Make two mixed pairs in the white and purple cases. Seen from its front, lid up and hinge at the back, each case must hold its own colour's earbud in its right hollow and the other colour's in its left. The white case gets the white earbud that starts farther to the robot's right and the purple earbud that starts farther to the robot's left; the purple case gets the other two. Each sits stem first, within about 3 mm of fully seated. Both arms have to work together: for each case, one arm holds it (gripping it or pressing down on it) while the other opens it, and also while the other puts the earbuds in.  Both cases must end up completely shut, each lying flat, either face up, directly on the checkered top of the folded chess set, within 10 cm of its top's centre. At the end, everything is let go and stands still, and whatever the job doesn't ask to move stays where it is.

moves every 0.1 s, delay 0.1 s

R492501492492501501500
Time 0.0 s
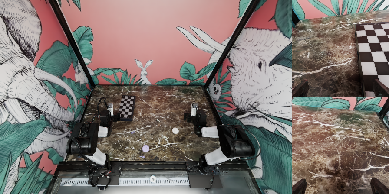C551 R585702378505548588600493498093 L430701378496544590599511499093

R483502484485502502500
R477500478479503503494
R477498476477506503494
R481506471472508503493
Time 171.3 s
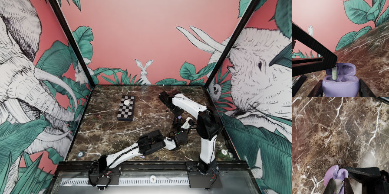C551 R560687368555581518542492410014 L559696365499494600583555504049

R499507496491488498500
R499506497493490498500
R498505497494492499500
R497506497496494499500
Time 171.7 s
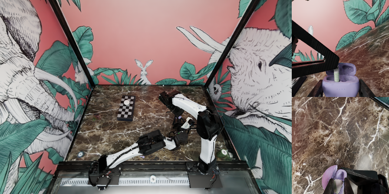C551 R560688368555581518551484415014 L559696365499494600583555504049

R497506497497496500500
R496507496
R496508496499500500500
R495511495500501501500
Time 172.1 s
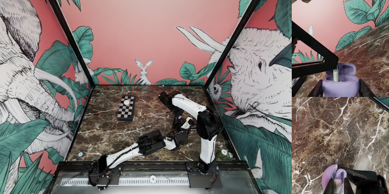C551 R560688368555581518553483417014 L559696365499494600583555504049

R495513495501503501500
R496512495501503501500
R497510496
R498508497
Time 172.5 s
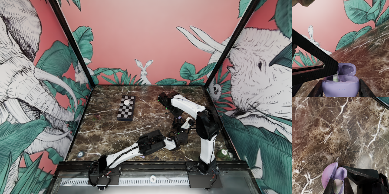C551 R559689367555581518552483416014 L558696365499494600583555504049

R498508497
R498507497
R498507497
R498506497
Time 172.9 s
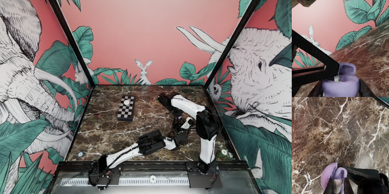C551 R559690367555581518552484416014 L558696365499494600583555504049

R498504499
R499502499
hold
hold
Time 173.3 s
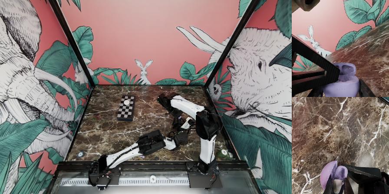C551 R558691367555582518551484416014 L558696365499494600583556504049

hold
R501500499500500500514
R501499499500500500508
R503495500
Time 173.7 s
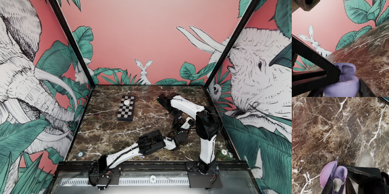C551 R558691366555582518551484416018 L558696365499494600583556504049

R505491503 L501498501
R509477506500497500500 L501498500
R511463509500495501500 L501498500
R512457510501494501500 L501498500
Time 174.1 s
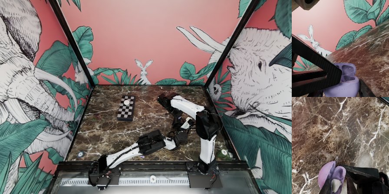C551 R559691367555582518552483416022 L558697365499494600583556504049

R515454509501487501500
R517456506501480501500
R519456505501474501500
R519459507501472502500
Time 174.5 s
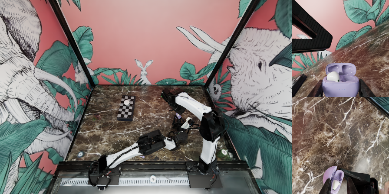C551 R562681369551583523561484423022 L558697365499494600583556504049

R516464509501470502500
R512467510501469502500
R509470509501468502500
R507469508502468502500
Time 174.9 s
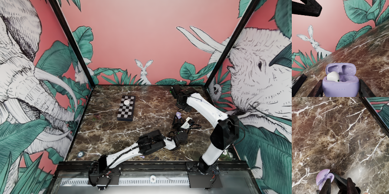C551 R567673370543584533577485438022 L558697365499494600583556504049

R504470508503468503500
R503471506504468503500
R500474504504468503500 L491504500498507498490
R497475503504468503500 L481509499495515497490
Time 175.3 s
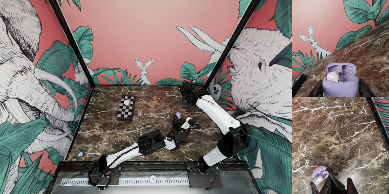C551 R570666370528586542593487465022 L558697365500494600583556504049

R494476501505468504500 L473511497492521495490
R492478500505467504500 L473500499491523490490
R489481496505467504500 L477493500491524486490
R486482495506467504500 L479497497490525487490
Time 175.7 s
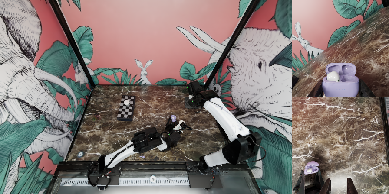C551 R570663368513588546599490492022 L548704363518503598581557483049

R482485493506467504500 L480502493490525488490
R481486491507468505500 L481501491490526487490
R478489488507468505500 L483496489490526487490
R476491486508468505500 L483496487490526488490
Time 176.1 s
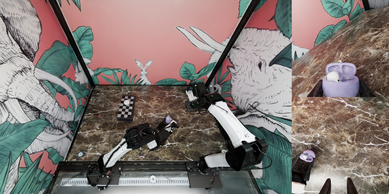C551 R567663363496589546598494520022 L539708361541513590578547458049

R472493484508468506500 L485495485490526489490
R469495482508469506500 L486494483491526489490
R465498480508469506500 L488493482491527490490
R462500478508469506500 L489491481491527490490
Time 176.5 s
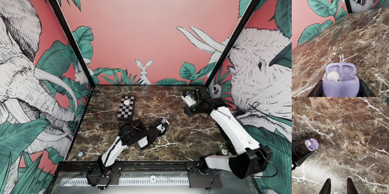C551 R561666356481589542589498545022 L532710358562519576569535436049

R470495486508476506500 L495489484494520491490
R470496487509478506500 L498486483495519491490
R469498486509478507500 L498484483495520491490
R470499484508479506500 L496483484496518492490
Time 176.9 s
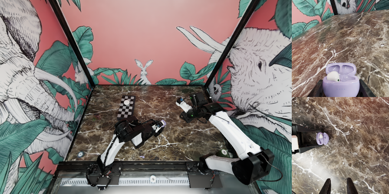C551 R554670349471588537578500562022 L529711355575522563558525423049

R469499483508480507500 L494481487496517492490
R466500483509480507500 L496481485496517492490
R466502482508480507500 L497482484496517492490
R465503482508480508500 L496483484496517493490
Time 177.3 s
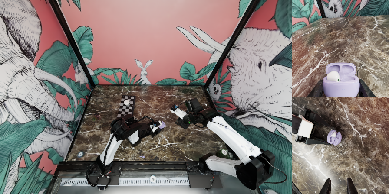C551 R546675341463588530565501576022 L527710351585522548545516412049

R464503483508481508500 L496483483495518493490
R462504481507480508500 L496483482495518494490
R461504480507481509500 L496483482495518494490
R461504481507482509500 L496486481494518495490
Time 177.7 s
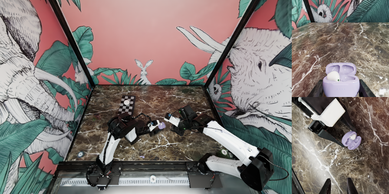C551 R538682332456587522549503587022 L526707348593518533532509406049

R461506481507482509500 L496488481493518496490
R469499489507487509500 L498490484494514497490
R469500490506487509500 L499488485495514497490
R466503487505487509500 L499486486495514496490
